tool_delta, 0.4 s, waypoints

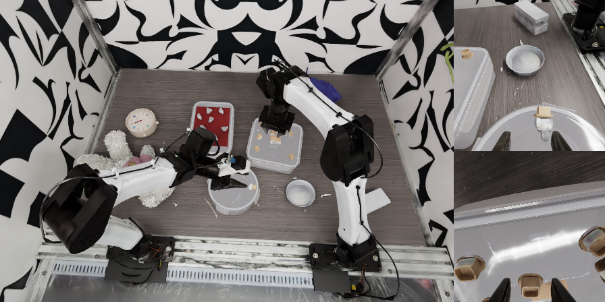R 149 751 474, 1 100 -2, 92 -2 -38, 32. L 42 728 292, 87 49 -10, -14 5 -99, 35. Camera 843, -1 88 47, 100 1 0

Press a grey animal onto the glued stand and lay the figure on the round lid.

R501500498502501500501 L483418422516440528501
